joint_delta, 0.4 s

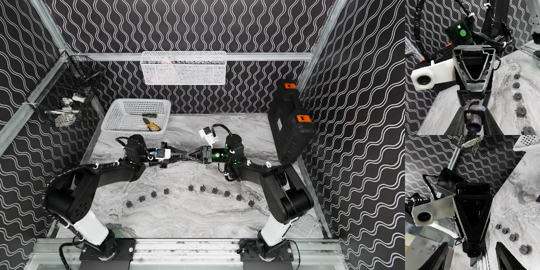R joints 24 97 46 50 -67 60, 297 -5 226, -1 100 -1, 48 0 -88, 57. L joints -23 97 44 53 68 29, 299 16 225, 0 -100 -1, -88 0 -47, 22. Camera -125 -62 879, 63 0 -78, 0 -100 0

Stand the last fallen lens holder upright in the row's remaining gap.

R503502501500514504501 L499501504501498498495
